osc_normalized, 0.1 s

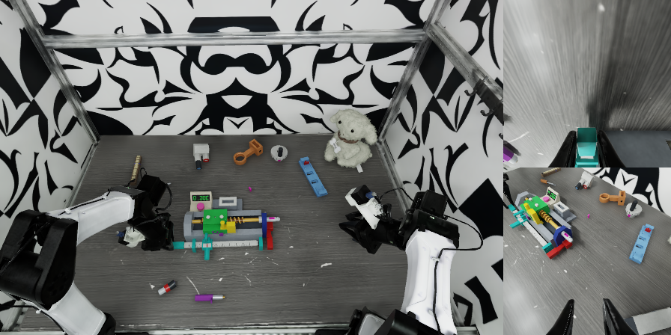R 243 -291 196, 56 58 -59, 73 -69 2, 27. L 267 191 38, 0 -24 -97, 100 2 0, 18. Camera -130 -47 861, 64 -1 -77, -1 -100 0

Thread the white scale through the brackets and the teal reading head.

[0.000, 0.000, 0.000, 0.000, 0.000, 0.000, 0.40, 0.000, -0.012, 0.000, 0.000, 0.000, 0.000, 0.94]
